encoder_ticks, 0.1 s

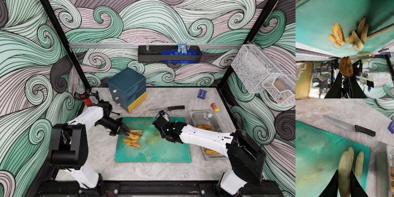R joints 50 101 65 -30 32 24, 319 -64 84, 63 -9 -77, 23 -93 29, 25. L joints -1 100 66 -66 46 -70, 268 175 108, -14 -72 -68, 96 -26 8, 15. Camera -58 58 799, 65 0 -76, 0 -100 0
2612,3202,2782,1705,2417,2319,25,2032,3188,2804,1298,2573,1248,15

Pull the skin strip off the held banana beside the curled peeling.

2589,3290,2912,1596,2386,2417,24,2049,3207,2740,1378,2531,1182,13
